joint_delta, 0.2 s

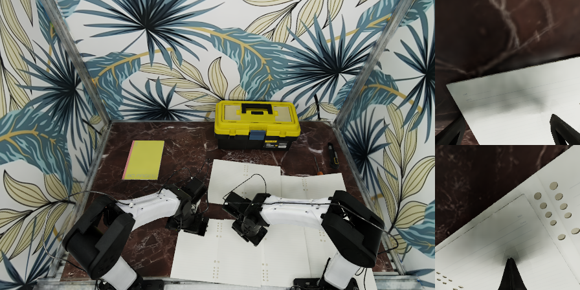R joints 54 99 54 -42 0 96, 170 -66 18, 2 5 -100, -66 -75 -5, 0. L joints -38 91 47 -42 6 -24, 193 130 23, -3 -12 -99, -25 -96 13, 95. Camera -116 48 897, 62 -2 -78, -1 -100 1

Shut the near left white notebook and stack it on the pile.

R500532469531504500500 L482466541477554484499
